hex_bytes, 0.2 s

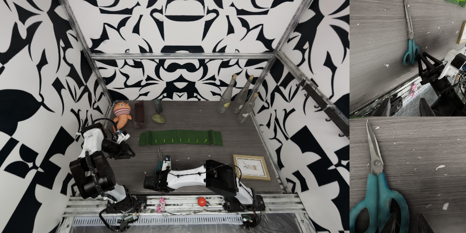R -32 878 289, 3 77 64, 100 1 -6, 25. L -224 747 327, 66 75 -3, 75 -66 0, 34. Camera 905, 1 78 62, 100 -1 0

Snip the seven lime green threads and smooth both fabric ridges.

7F67FE80C7F77FE7F8BC8800800800800800800A18
